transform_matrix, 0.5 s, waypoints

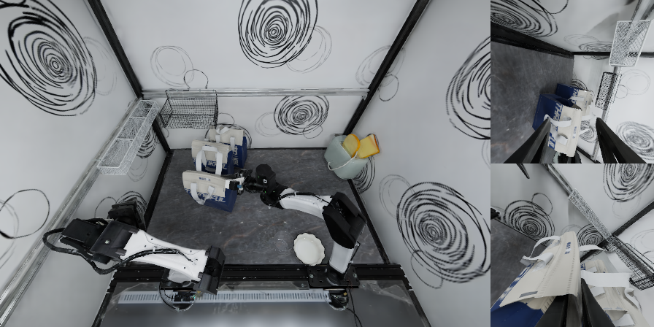R 321 149 274, 25 97 -6, 71 -14 69, 16. L 162 430 331, 84 18 -51, 49 11 86, 61. Camera -121 60 900, 64 0 -77, -1 -100 0
right matrix: -0.655 0.713 0.250 0.321 0.212 -0.144 0.967 0.149 0.725 0.686 -0.057 0.274; gripper: 0.016
left matrix: -0.208 0.495 0.844 0.162 0.978 0.108 0.178 0.430 -0.003 0.862 -0.506 0.331; gripper: 0.061

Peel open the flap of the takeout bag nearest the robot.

right matrix: -0.842 0.493 0.218 0.289 0.206 -0.079 0.975 0.196 0.499 0.866 -0.035 0.300; gripper: 0.009
left matrix: -0.208 0.495 0.844 0.162 0.978 0.108 0.178 0.430 -0.004 0.862 -0.506 0.331; gripper: 0.060
